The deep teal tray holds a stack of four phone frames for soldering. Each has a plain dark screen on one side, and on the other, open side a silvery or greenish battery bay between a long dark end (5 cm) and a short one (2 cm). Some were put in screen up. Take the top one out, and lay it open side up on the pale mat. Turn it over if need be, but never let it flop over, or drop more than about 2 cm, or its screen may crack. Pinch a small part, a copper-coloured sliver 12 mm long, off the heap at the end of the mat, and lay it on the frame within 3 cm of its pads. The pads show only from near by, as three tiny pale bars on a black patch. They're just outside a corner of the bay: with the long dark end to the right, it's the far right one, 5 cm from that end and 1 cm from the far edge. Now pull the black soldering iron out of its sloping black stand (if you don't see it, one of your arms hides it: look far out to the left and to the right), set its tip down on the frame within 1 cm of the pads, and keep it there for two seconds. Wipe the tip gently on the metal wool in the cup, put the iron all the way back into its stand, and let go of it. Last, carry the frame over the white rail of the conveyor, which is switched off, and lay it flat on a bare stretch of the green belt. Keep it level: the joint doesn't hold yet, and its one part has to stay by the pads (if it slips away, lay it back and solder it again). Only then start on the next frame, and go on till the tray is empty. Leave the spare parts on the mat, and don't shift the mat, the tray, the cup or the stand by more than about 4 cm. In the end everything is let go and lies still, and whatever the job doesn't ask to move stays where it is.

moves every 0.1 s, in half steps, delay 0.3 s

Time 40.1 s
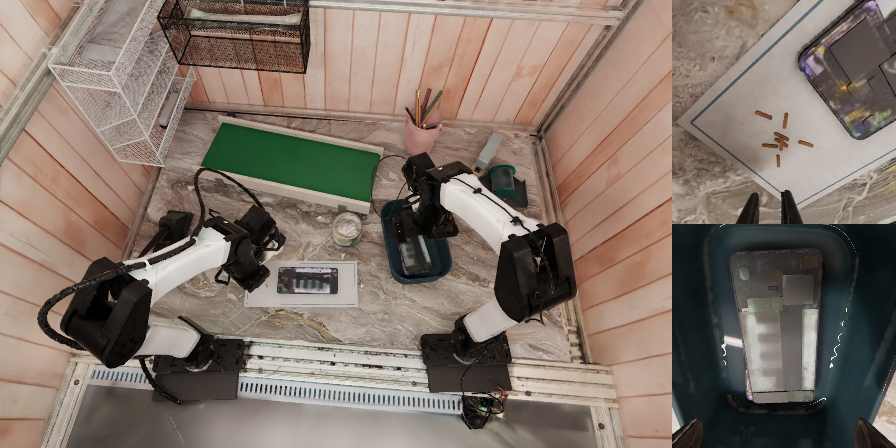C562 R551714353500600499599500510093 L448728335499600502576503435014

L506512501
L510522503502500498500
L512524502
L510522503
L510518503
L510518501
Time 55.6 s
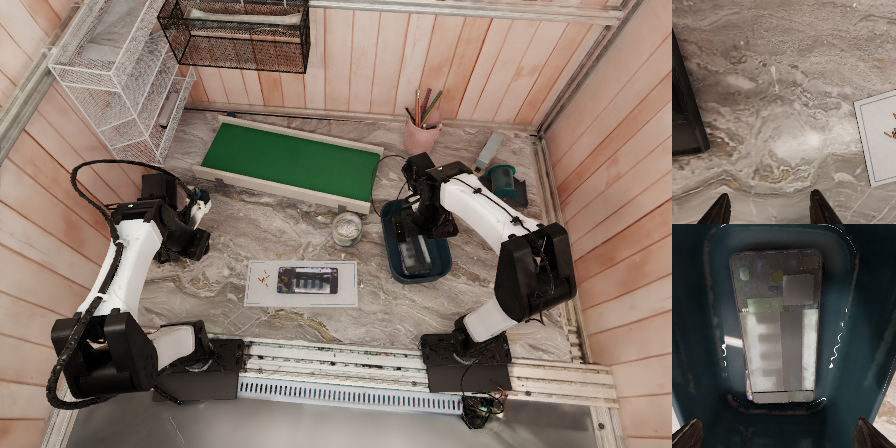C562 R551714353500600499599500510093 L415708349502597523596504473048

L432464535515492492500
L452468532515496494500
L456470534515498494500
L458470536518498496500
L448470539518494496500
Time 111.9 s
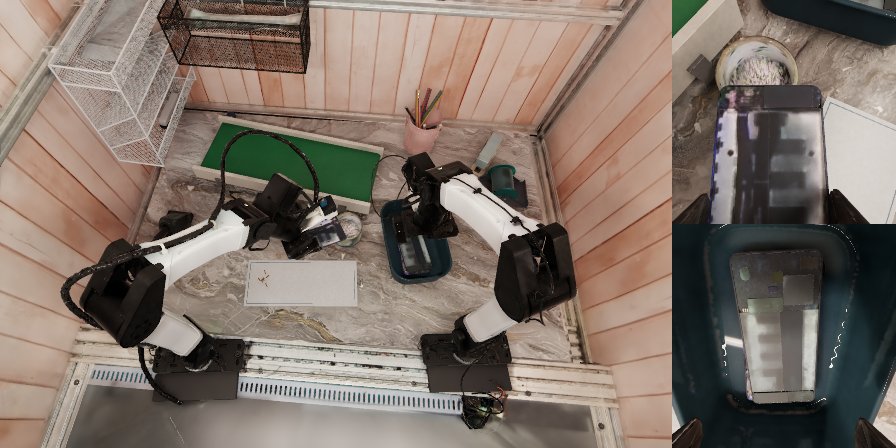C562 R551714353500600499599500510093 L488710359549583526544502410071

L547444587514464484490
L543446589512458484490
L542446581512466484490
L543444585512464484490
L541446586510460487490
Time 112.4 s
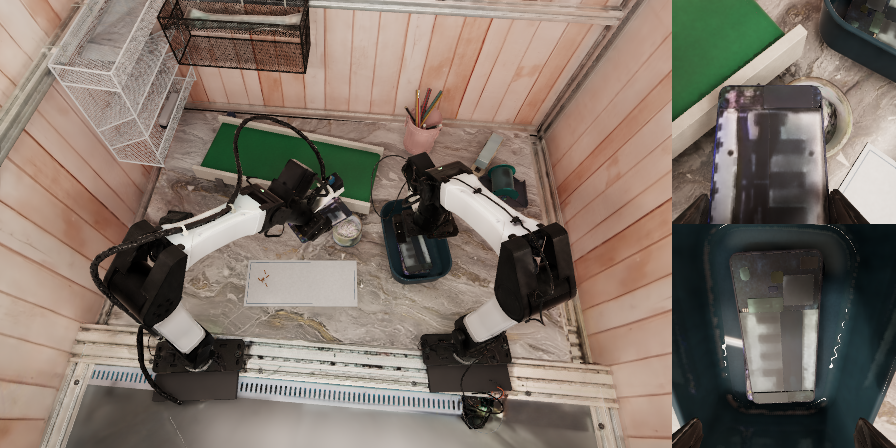C562 R551714353500600499599500510093 L492709371542583536562503422071

L540446576512466486490
L540448580512464486490
L539450582511460489490
L538450574511466489490
L538450580511464489490
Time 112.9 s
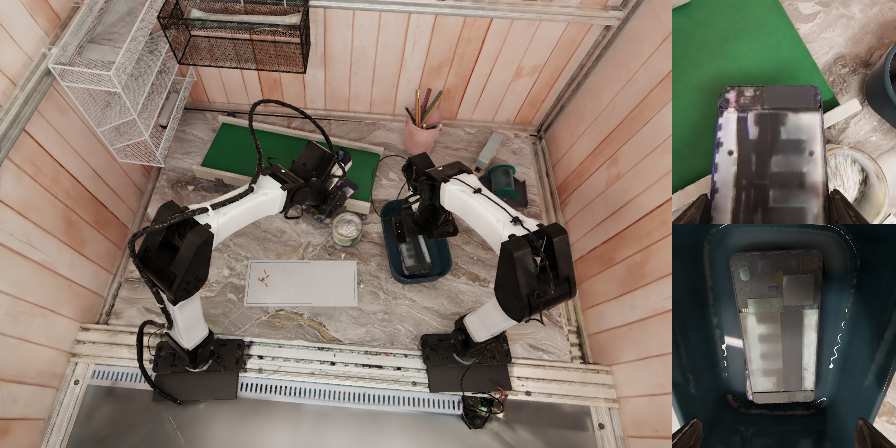C562 R551714353500600499599500510093 L497708385533583545577503437071

L534450578509460489490
L531450571511466489490
L533450572513466488490
L531452569513466488490
L538448576515466488490
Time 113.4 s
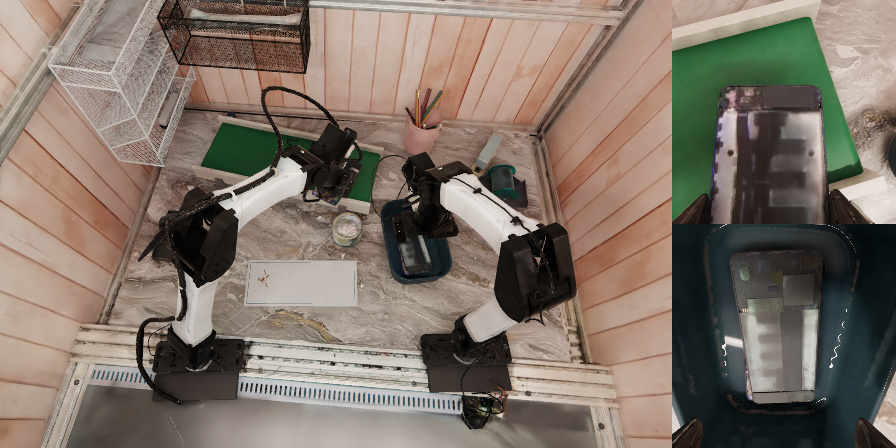C562 R551714353500600499599500510093 L502706399523583551589504454071

L534466564515470488490
L524482545513476488490
L516492534511482491490
L516484528511486491490
L517474526513490488490
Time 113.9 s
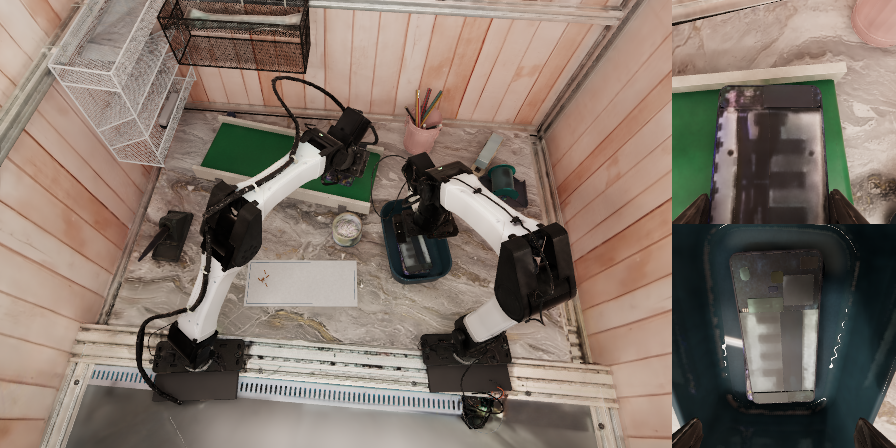C562 R551714353500600499599500510093 L506705411514581556595504470071

L517466522515494488490
L517464520517496488490
L517470520515496488490
L514476518515496490490
L517476520515496488490
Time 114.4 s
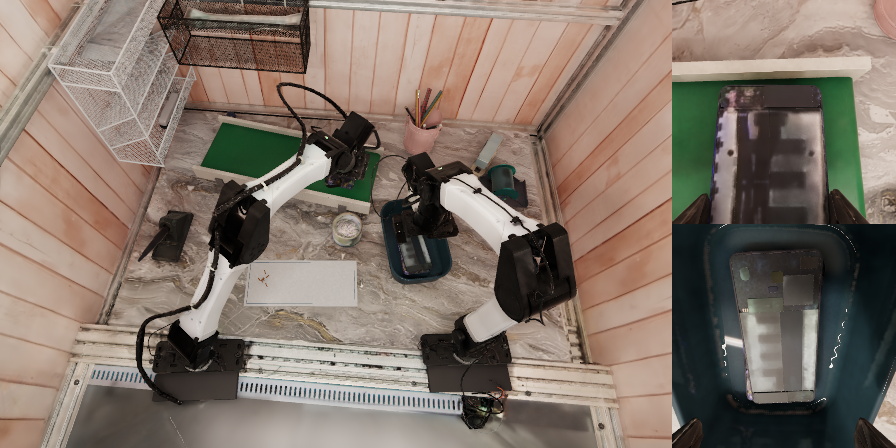C562 R551714353500600499599500510093 L506711412510583555597504475071

L517476520515496488490
L517470520517496488490
L519464522517496488490
L517462522517496488490
L519456522517496488490
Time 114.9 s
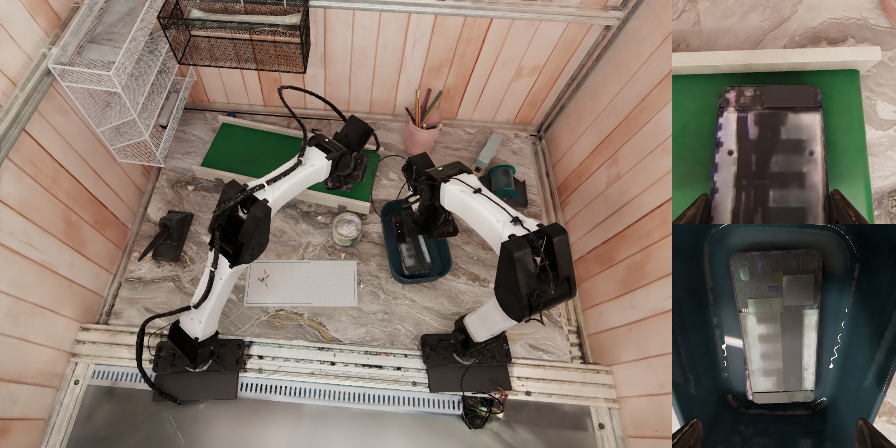C562 R551714353500600499599500510093 L505714411510584554597505475071

L519456522517496488490
L517458520515496488490
L514462516513498490490
L511466511509500493490
L507472507507500495490
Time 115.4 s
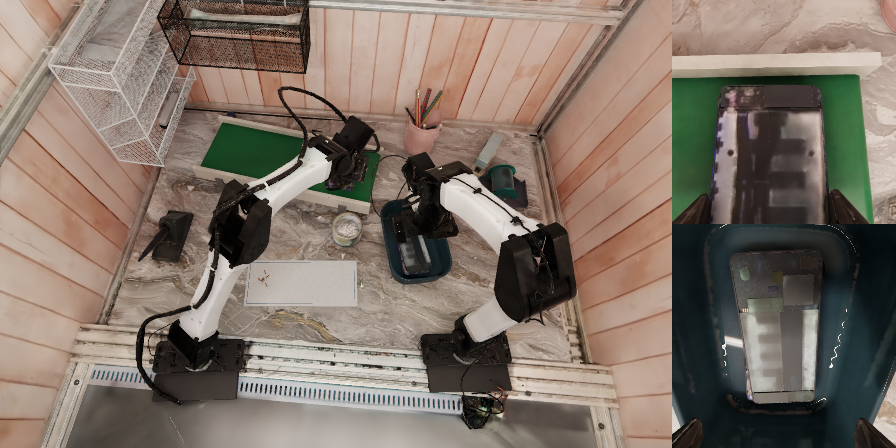C562 R551714353500600499599500510093 L506714412510582556597504476071

L502474504505500495490
L502476502
L500478502
L500484500
L500490500
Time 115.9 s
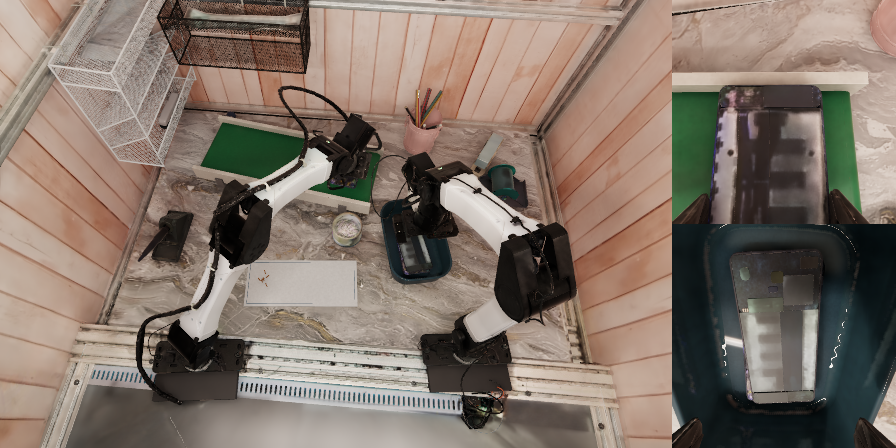C562 R551714353500600499599500510093 L507712414512580559597502477071

hold
L498504498
L498504498
L500506498
L500504498
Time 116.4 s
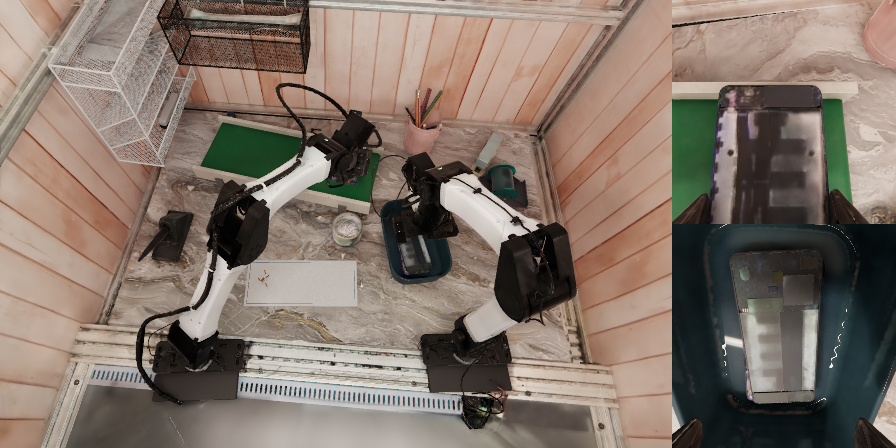C562 R551714353500600499599500510093 L508709414513579560597501477071

L500504498
L500506498
L498504498
L498504498
L498504498
L502516500
L504524500502500498490
L502536500
L502540498
L504524500
L508512503504500498490
L509506505
L508508503
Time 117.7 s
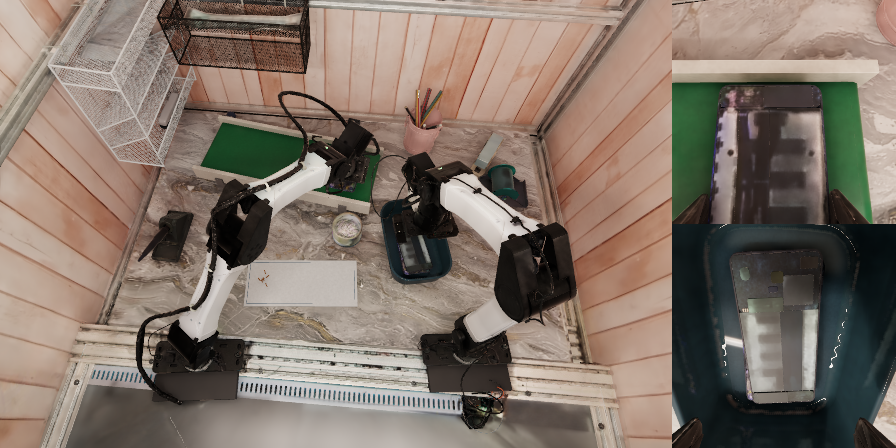C562 R551714353500600499599500510093 L506716413512580559597502477071

L504512501
L502518498
L500520500
L502520500
L502514500
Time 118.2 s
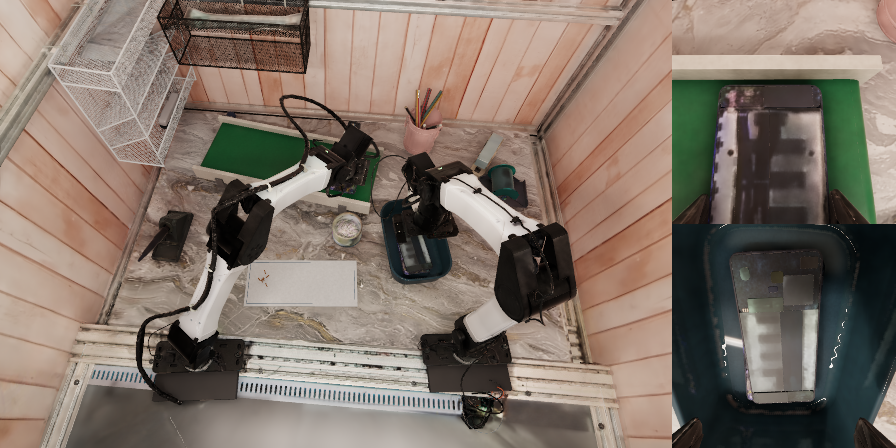C562 R551714353500600499599500510093 L507718413513579560597502477071

L502510502
L504506501
L504504501
L502502502
L502504500
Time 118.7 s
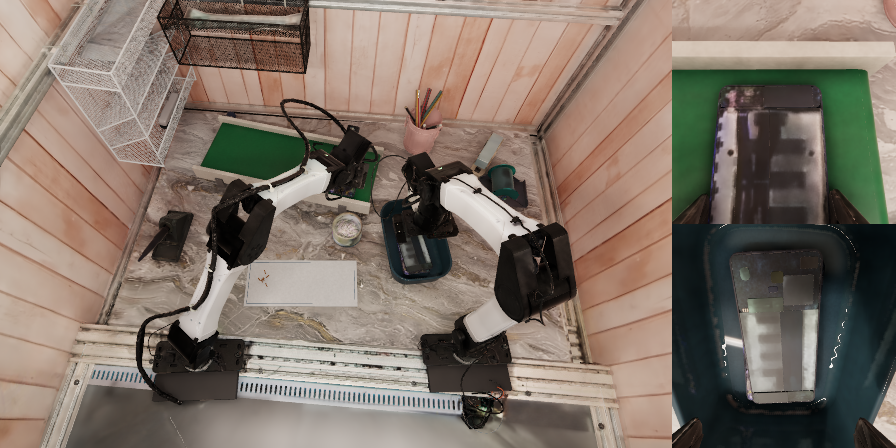C562 R551714353500600499599500510093 L507721412513579560597502477071

L502504500
L500504500
L500504500
L498504500
L498504500
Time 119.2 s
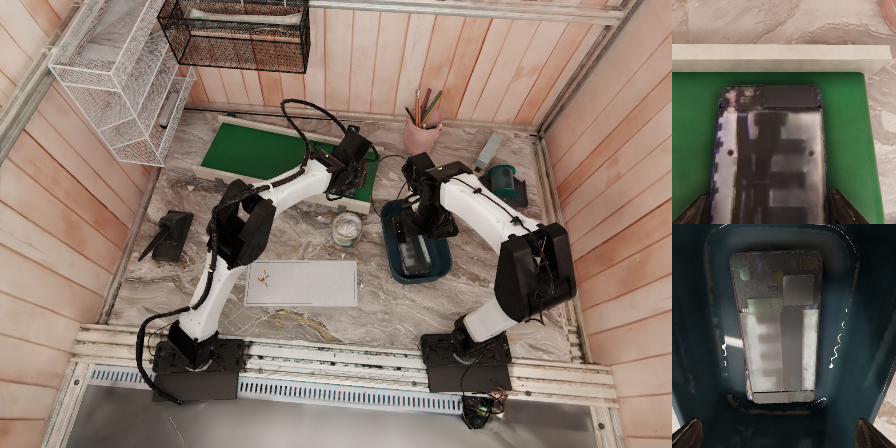C562 R551714353500600499599500510093 L507720412514578561597501477071

L498504500
L498504500
L498504500
R499518504502498502500 L500504500498500502517
R495536509504498503500 L500504500498500502517
R497552506502496502500 L505482505502500498513
R497558506 L509462509505502493500
R497560508 L509446509505502493500
R497562506502494502500 L509436507505502493500
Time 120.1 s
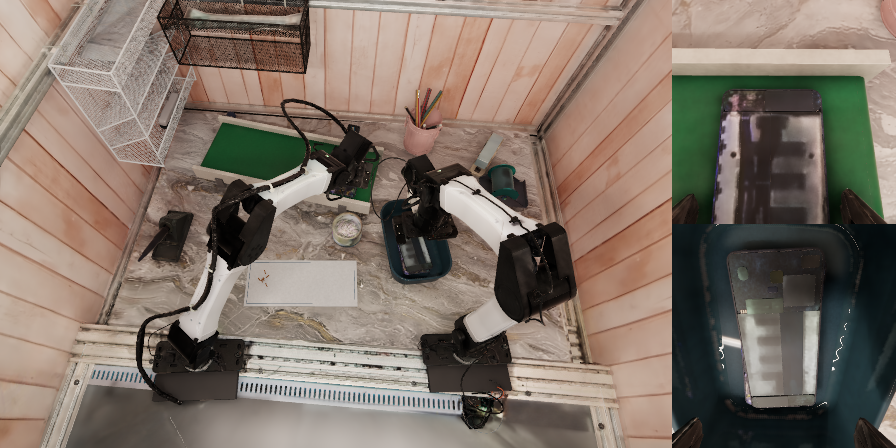C562 R551717353500600499599500510093 L507720413513578562597501477086

R499560504500494502500 L500418496501498494500
R498558502 L488412481494496497500
R499542504 L481434476490496499500
R497526504 L462466456482494502500
R497512506 L441502435474490505500
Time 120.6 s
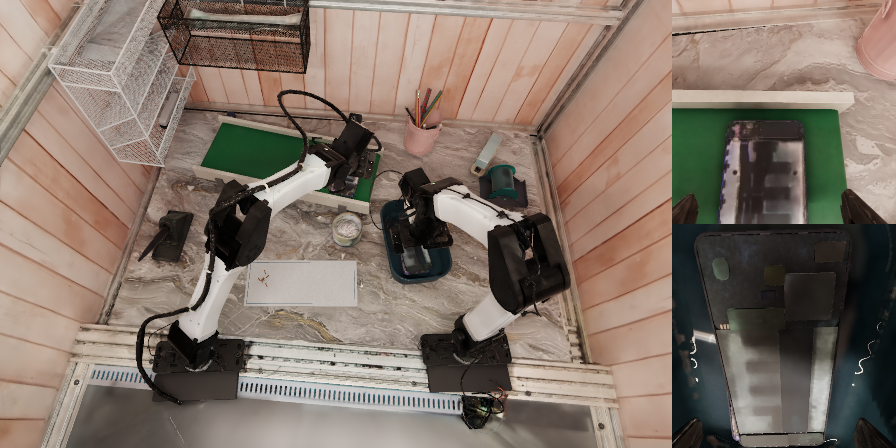C562 R551728352501600498599500512093 L509709415517573566597498478086

R499508504 L427524420469488508500
R500508500 L423534415467486508500
R502508498 L425532417469486506500
R501508496 L425532415468486504500
R501506496 L423530415468486502460
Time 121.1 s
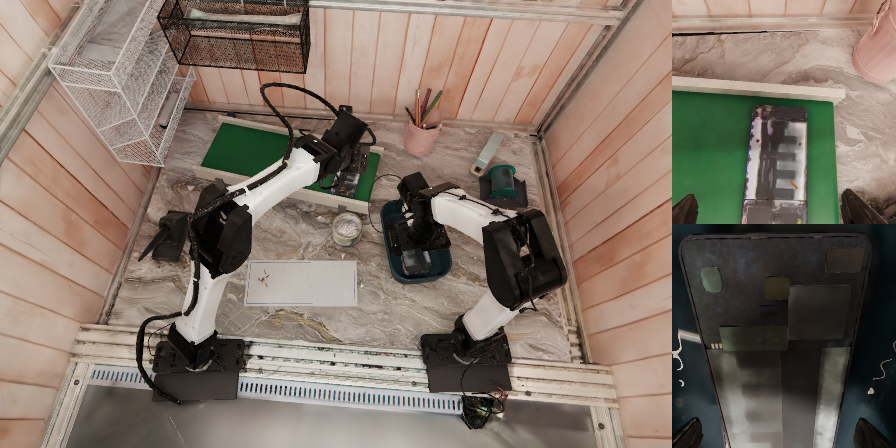C562 R551731353500600500599500513093 L503699408515576563599495484086

R500504498 L423530415468486502460
L421530417468484502460
L421532415466484502467
L421534413464484503476
L420534411464486503492
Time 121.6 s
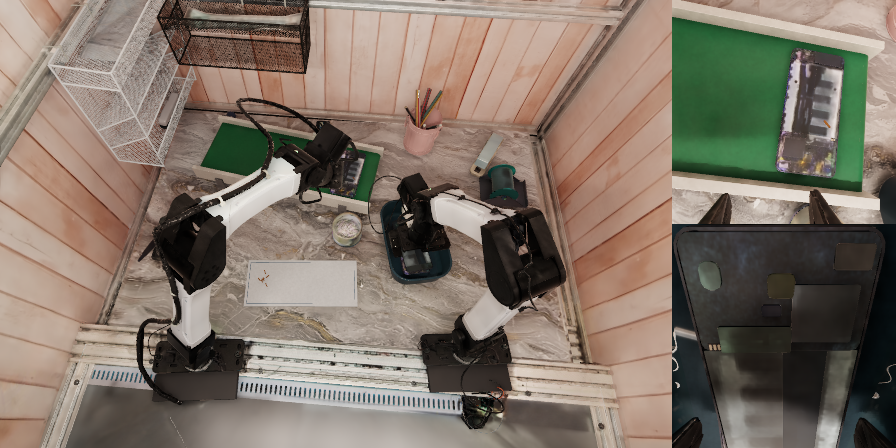C562 R551732352500600499599500514093 L490700395509583556600494493042

L420534409464486504500
L420534407464486504500
L422532407464484504500
L420532405462484503500
L420532405462484503500
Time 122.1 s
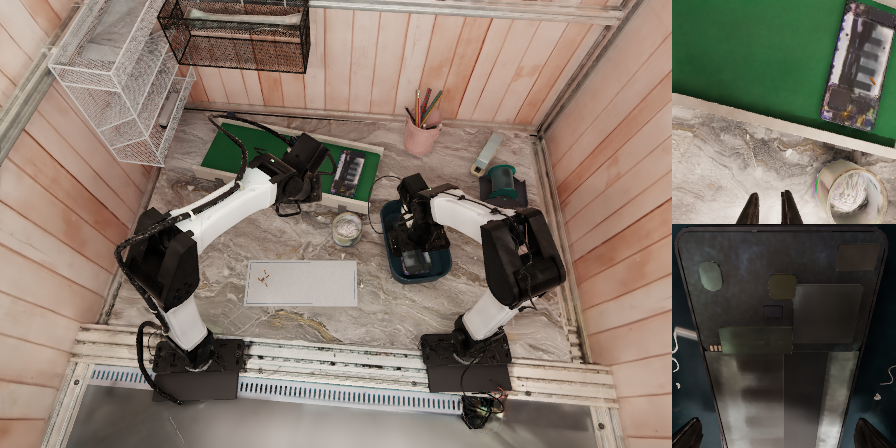C562 R551732352500600499599500514093 L477701382505588547600493503014

L420532405462484503500
L421532403462486505500
L421532399460486505500
L423532401460486505500
L423530399460486503500
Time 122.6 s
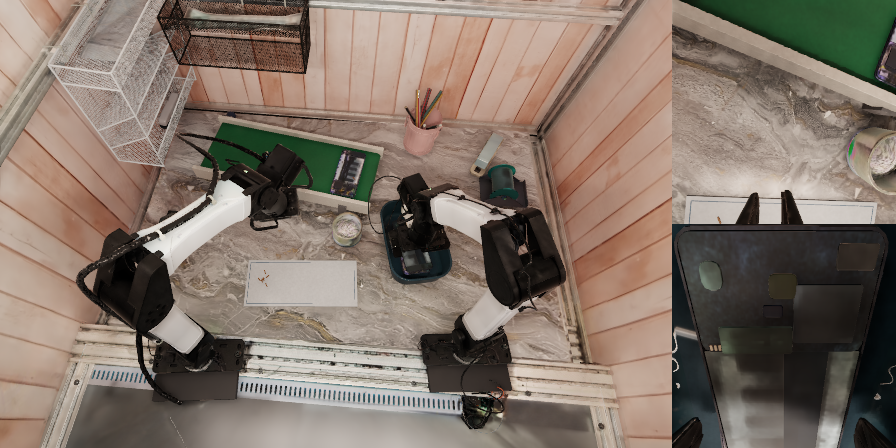C562 R551732352500600499599500514093 L463702369502593537599493514014

L423530397460486503500
L424530397460486503500
L426528394460486503500
L428528396460486503500
L433526398460486501500
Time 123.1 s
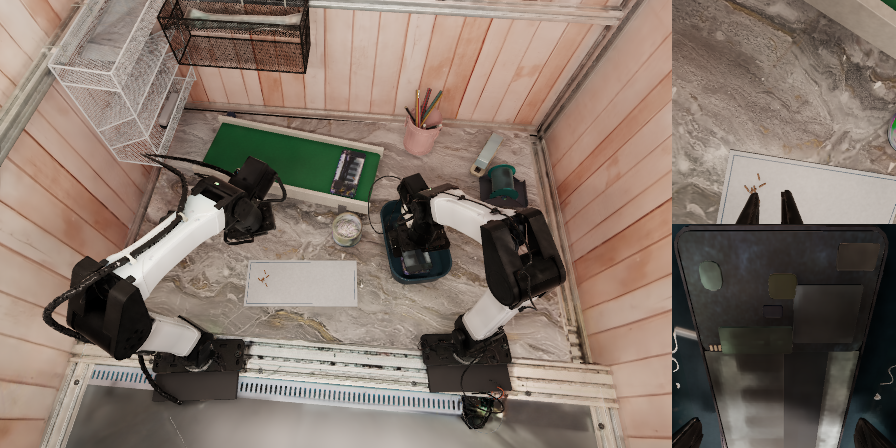C562 R551732352500600499599500514093 L450704357499596527597494524014

L449524414464490503500
L458524421466494502500
L464524426466496500500
L463522428466496500500
L467520432468498500500
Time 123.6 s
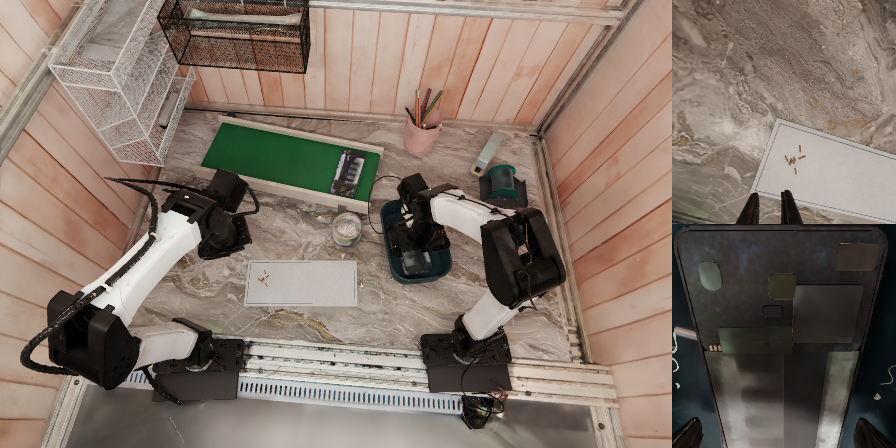C562 R551732352500600499599500514093 L438705346497598518594496535014

L476518435470500500500
L480518438472500500500
L480518440472500500500
L481518442472500500500
L483518442472500500500
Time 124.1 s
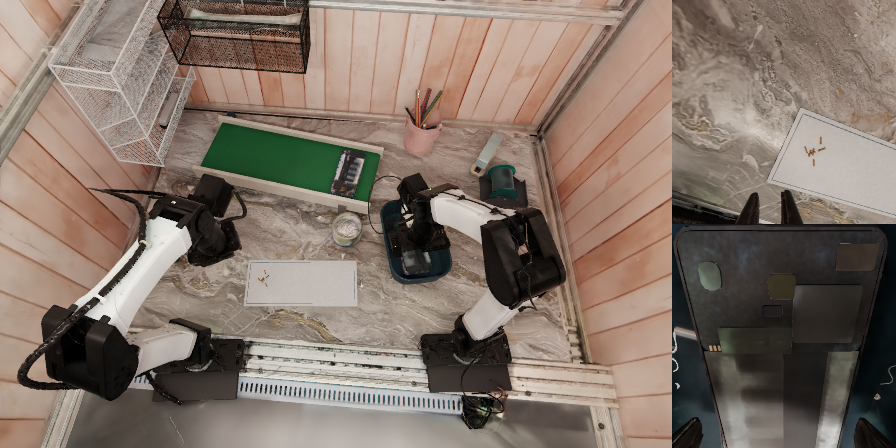C562 R551732352500600499599500514093 L433706341497599513592498539014

L485518443472502500500
L489516447474502499500
L492516451474502499500
L496516454476502499500
L496516456476502499500
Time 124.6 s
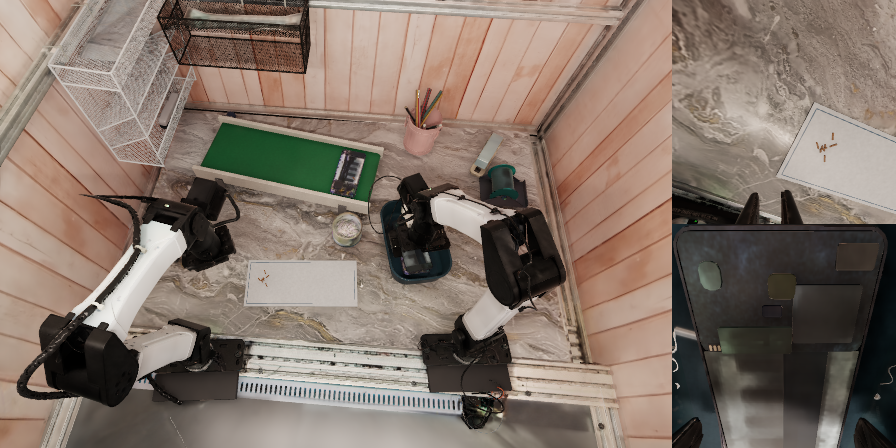C562 R551732352500600499599500514093 L430706339496599511591499541014

L496516456476502499500
L496514456476502499500
L497514460478502499500
L496510470484502500500
L498506480488502500500
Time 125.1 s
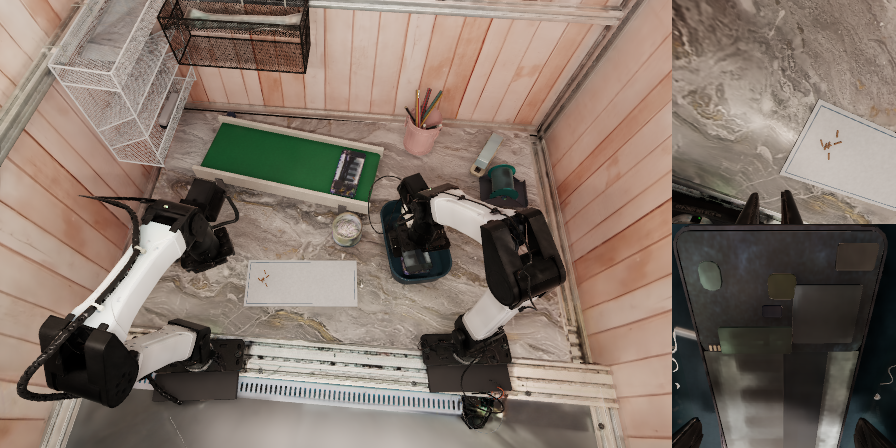C562 R551732352500600499599500514093 L429707337496600509591500541014

L499502490494500501500
hold
hold
hold
L500500504
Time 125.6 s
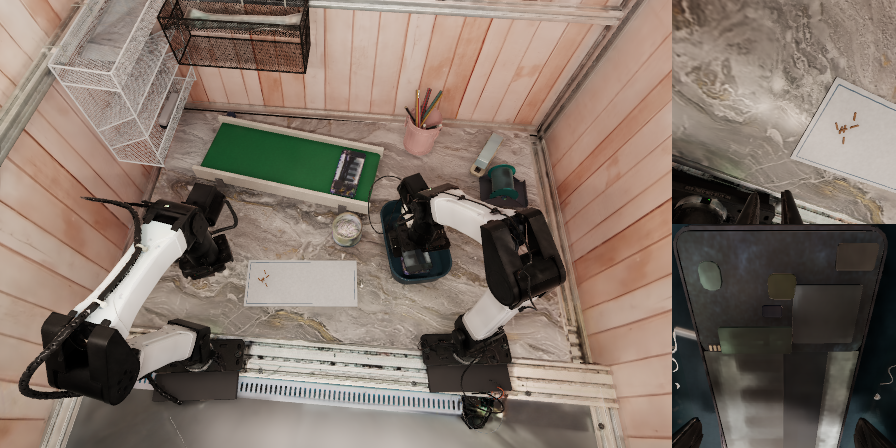C562 R551732352500600499599500514093 L429708333497600500592503540014

L500500504
L500500504
L500500504
L500500504
L502500504
L502500504
R500500500500500498464 L502500504
R500500500500500498464
R500500500500500498482
R498498500500500500489
R498498500500500500489
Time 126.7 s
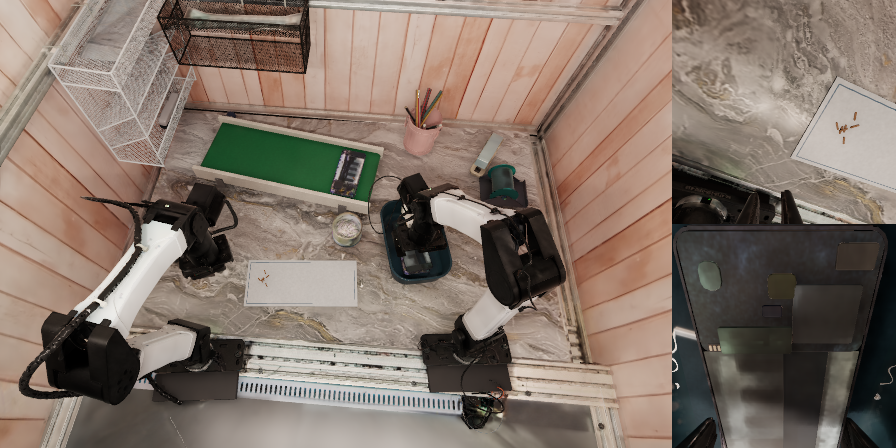C562 R551732352500600499599500514073 L429708333497600500592503540014

R498498502500500500489
R498488502
R498476502
R501444494496500499490
R504412485494500497490
R501376496500500500490
R500352502504498501490
R480368499506486503490
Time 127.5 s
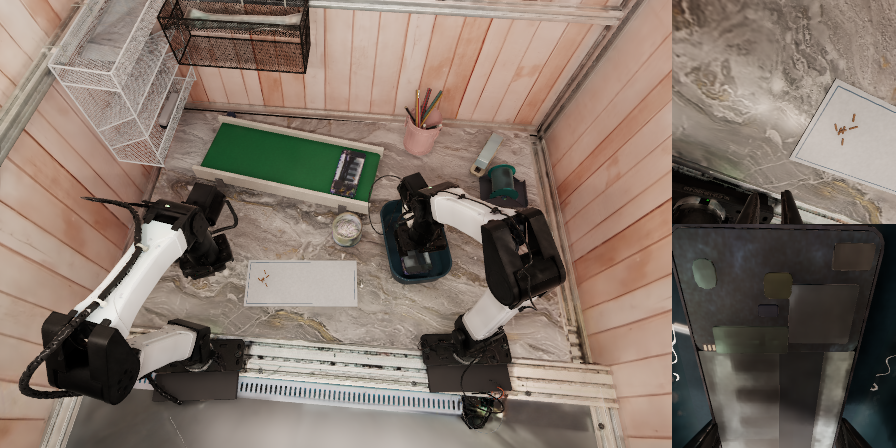C562 R551730351501600496599500514070 L429708333497600500591503541014

R460396487506472503490
R439440467500458500490
R426462459500450500490
R419470466502446502490
R416476474504446501490
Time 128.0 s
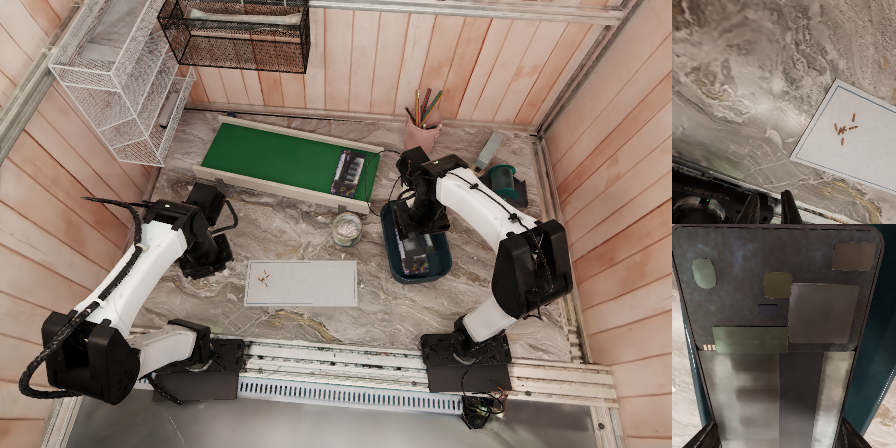C562 R547711353500600498598500520070 L429708333497600500591503541014

R442480487504462501490
R440482487504462503490
R434480486504458503490
R417480482504450503490
R407480479504444503490
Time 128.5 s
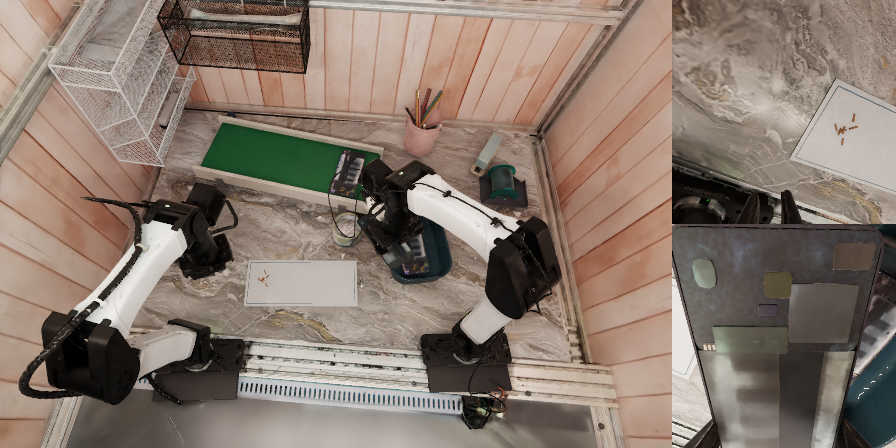C562 R532709347501600497587500549070 L429708333497600500591503541014

R408482477502444504490
R410480477502444504490
R440480485502460504490
R442482485502460504490
R435482482502456504490
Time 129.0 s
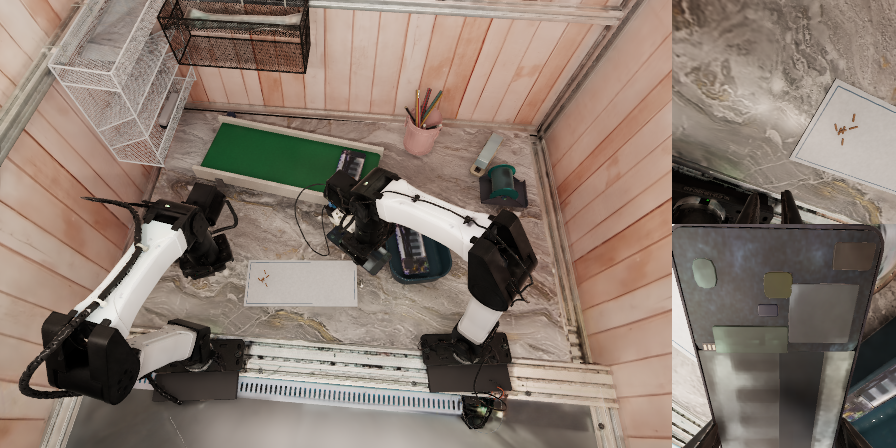C562 R516709343503600497568500573070 L429708333497600500591503541014

R417486480503448506490
R408492475505442507490
R415502480505442507490
R419510484505444509490
R430532491505448509490
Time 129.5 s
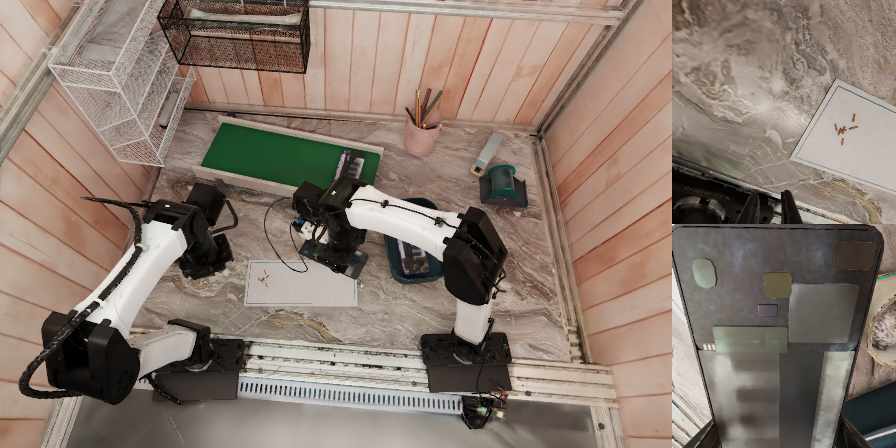C562 R502710339503600498546501589070 L429708333497600500591503541014

R443546493505452509490
R457538495503462508490
R471540498503472508490
R479538497503480506490
R483538496503486506490
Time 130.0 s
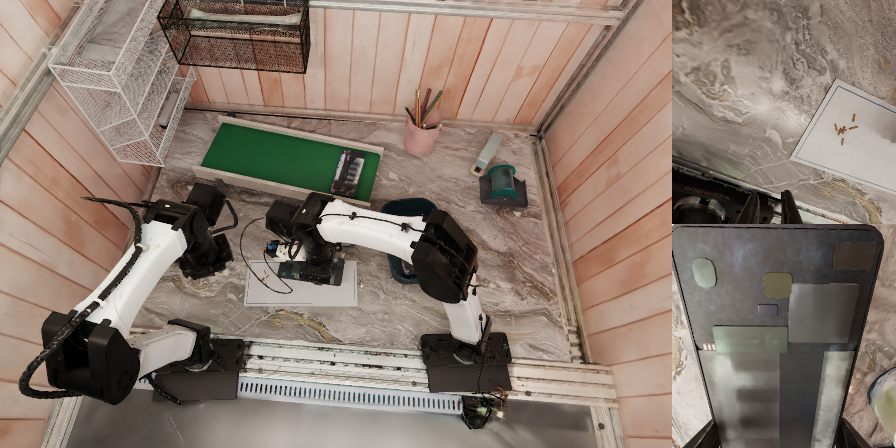C562 R490718336503600498517501599070 L429708333497600500591503541014

R483526496503488506490
R486520498503490506490
R486514498503492506490
R488512498503494506490
R492514497500494504490
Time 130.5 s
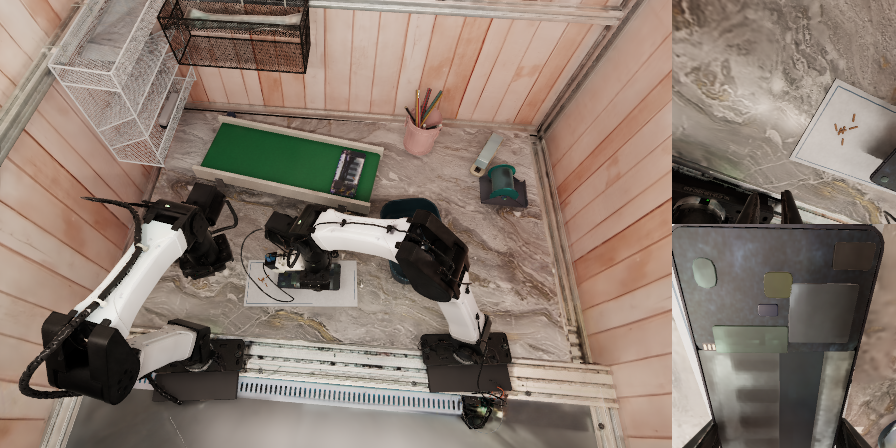C562 R489726335503600498509501600070 L429708333497600500591503541014

R493514495500494502490
R493512495500494502490
R493512495500494502490
R493506495500494504490
R491500495500494504490
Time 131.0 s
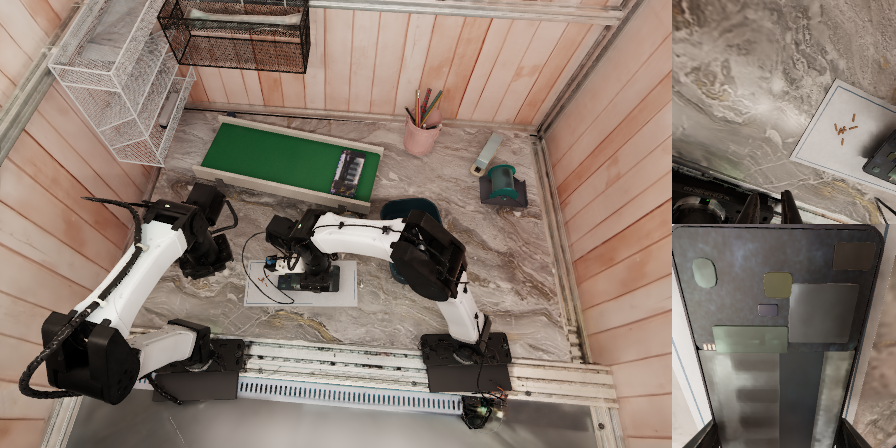C562 R489730336503600499508501600070 L429708333497600500591503541014

R493496495500494504490
R492494497500494504490
R494494497500496504490
R493494495
R493494495
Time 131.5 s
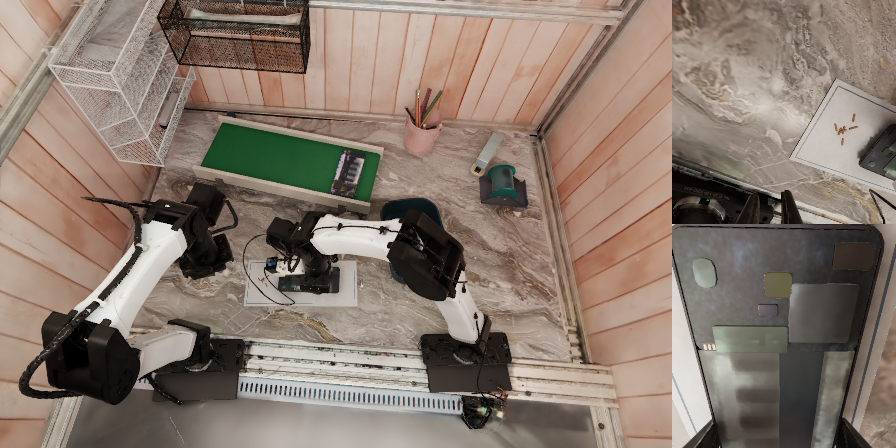C562 R489732336502600499508501600070 L429708333497600500591503541014

R495494495
R496492497
R498494498
R498492500
R498492500
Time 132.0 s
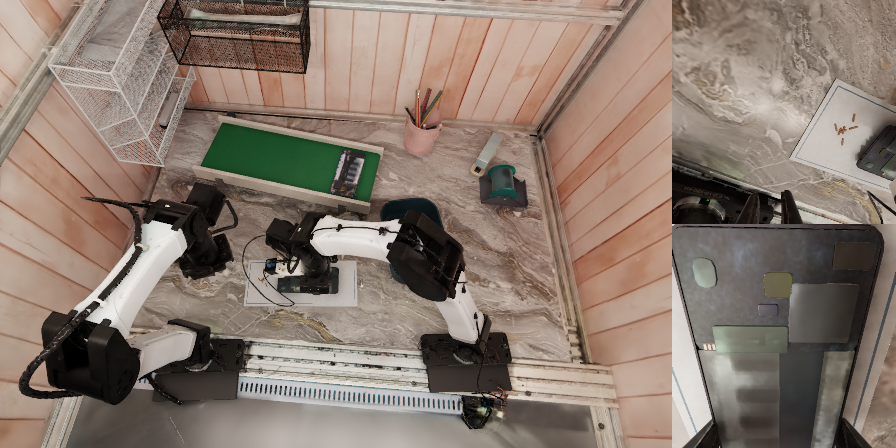C562 R488733335502600499506501600070 L429708333497600500591503541014

R498492500
R498492500
R498494500
R498494502
R498494502
R498494502
R498494502
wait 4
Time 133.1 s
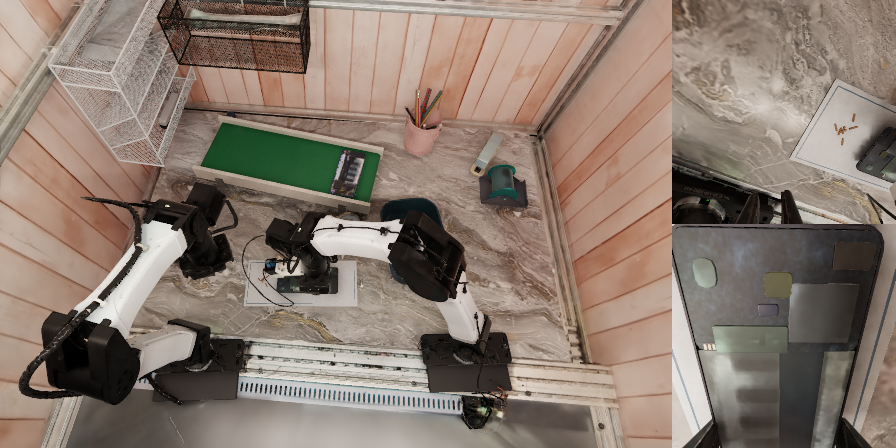C562 R488732335501600499506501600070 L429708333497600500591503541014

R500510500
R500518500
R500518500
R502516500
R500512500500500498517
R502512500500500498517
R504512500500500496512
R504512498
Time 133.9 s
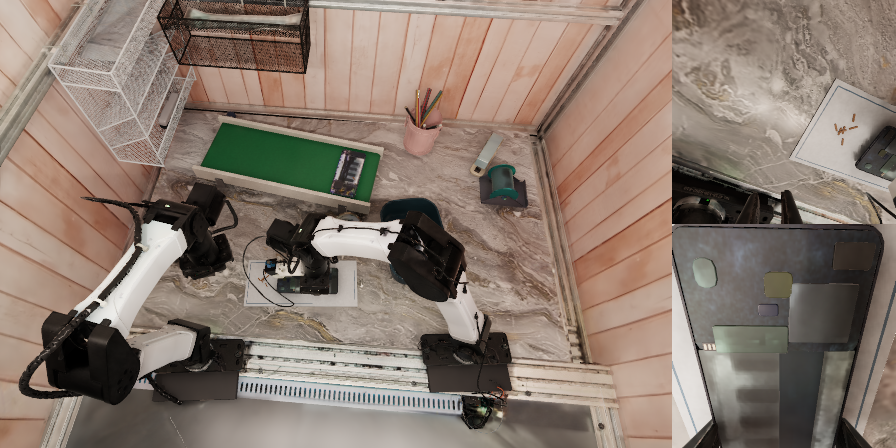C562 R488733335500600499506501600071 L429708333497600500591503541014

R506512497
R506510497
R494484503502500502500
R483456508505502507500
R483456508505502507500
R491430507503508506505
R504414503502514502505
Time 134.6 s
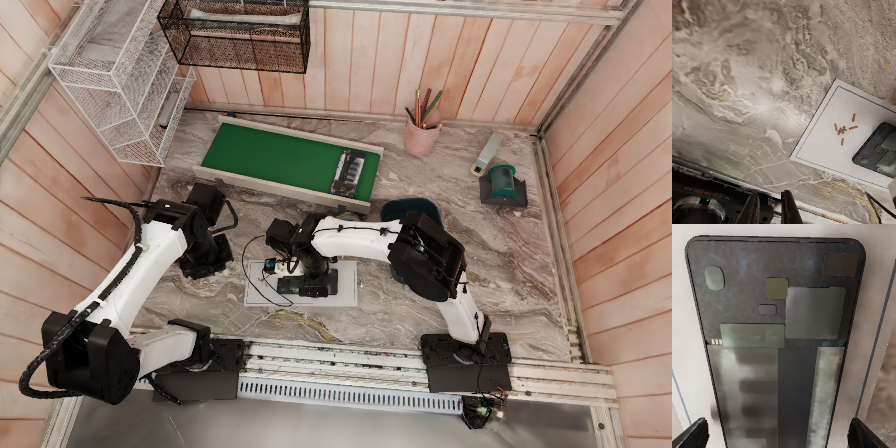C562 R487732335499600500506500600085 L429708333497600500591503541014

R510422501500514500500
R523424505500524500500
R537428509500534500500
R548442514500538498500 L525512509
R551452518500540500500 L551524520502498498500
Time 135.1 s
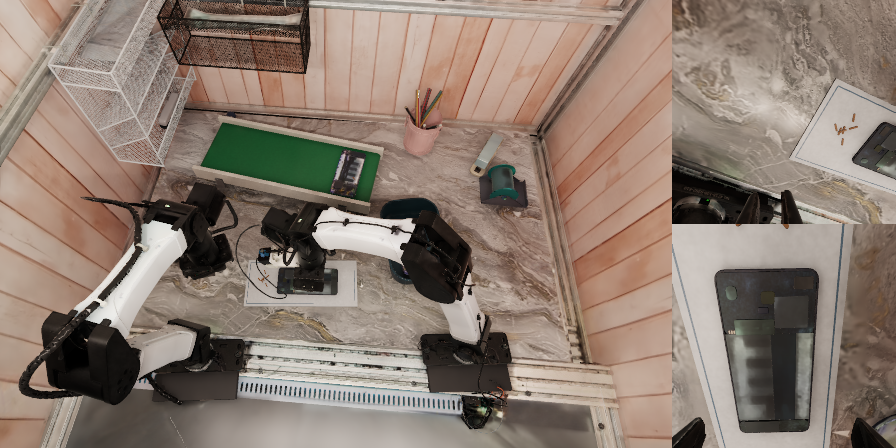C562 R485721337496600501510499600090 L429708333497600500591503541014

R555466521500540500500 L570534531504496498500
R544482515500530498500 L552526530506490497500
R550492512497530494500 L554528529508490497500
R552494514498532496500 L562530530508492497500
R561492517500534496500 L572536529506494497500
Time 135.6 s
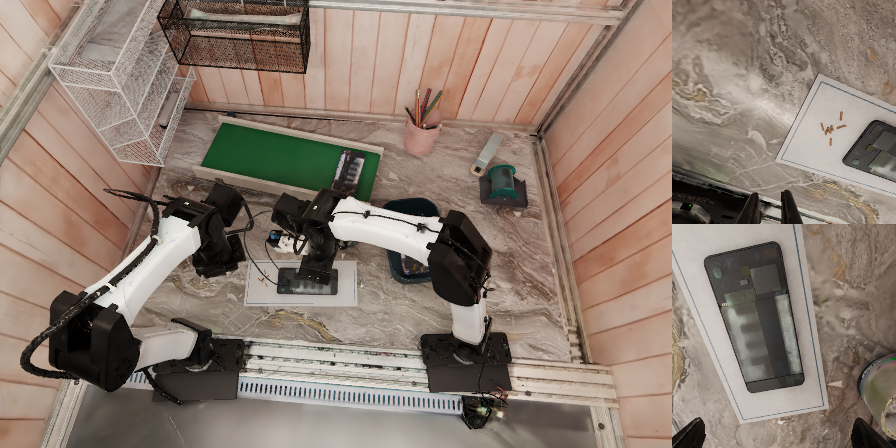C562 R492712338494600502529499596090 L436712334496600499593504538014

R575488521500542498500 L573546533506494497500
R580486524500546498500 L571550535508492497500
R561492519500536498500 L552536532507494495500
R563494520500540498500 L531538522508494497500
R571498517498544496500 L514540514506494497500
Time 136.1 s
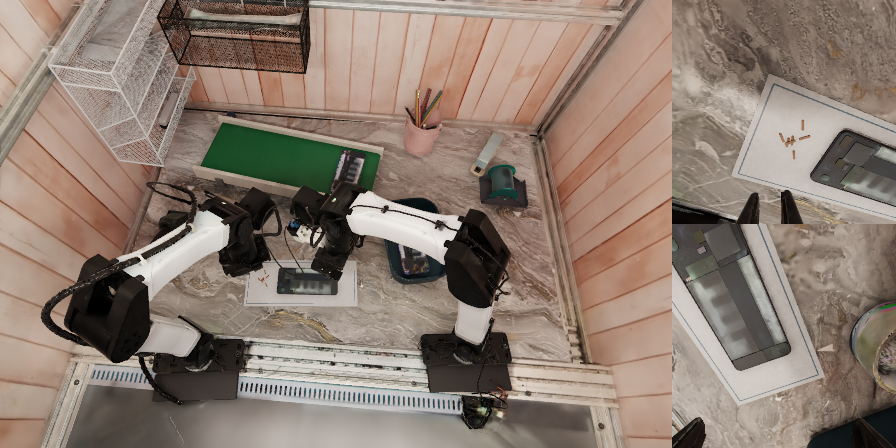C562 R502711340496600502546500589090 L447720337495600498593505538014

R585498520498550496500 L507536507504494498500
R590492527498554498500 L500528500
R590492523498552498500 L500514500
R589494521498552496500 L500510500
R589496517498550496500 L498510496
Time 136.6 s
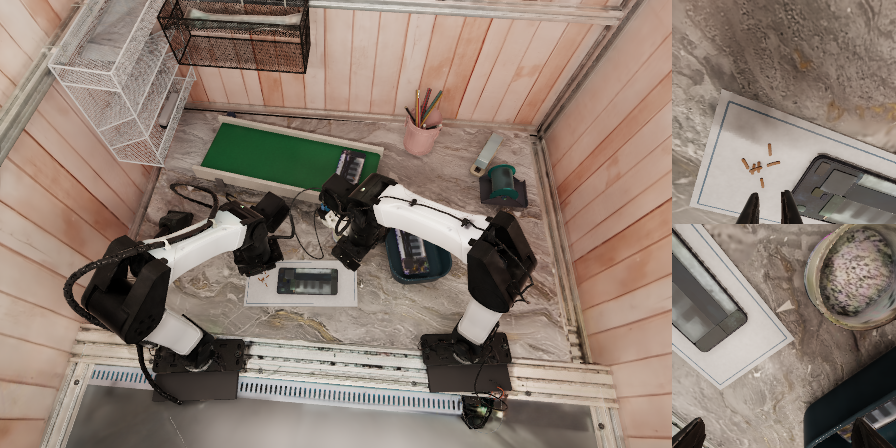C562 R516710344498600501568501573090 L452727340497600500592503539014

R591496517496550497500 L497510494
R591496517496550497500 L497508494
R589496517496550497500 L500504496
R561500506496536497500
R553502505498532498500
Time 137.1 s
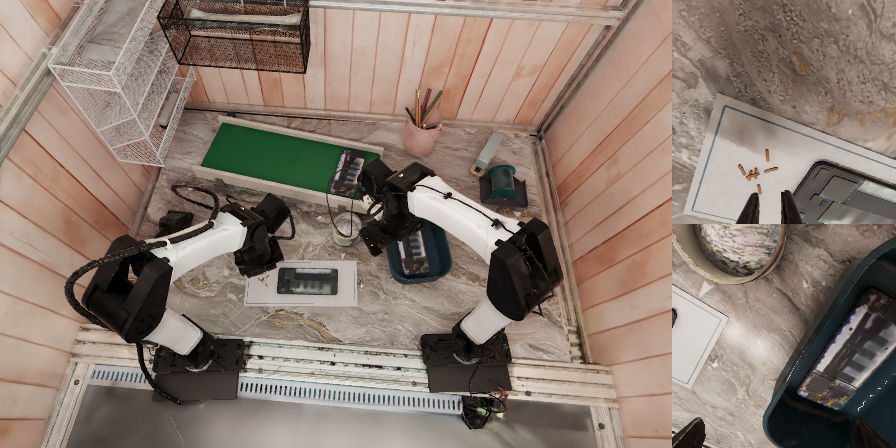C562 R533709349498600501588501548090 L452728341497600501592502540014

R549504506498528498500
R550504510498528498500
R544502511500524498500
R529510504500518498500
R520518499500512498500
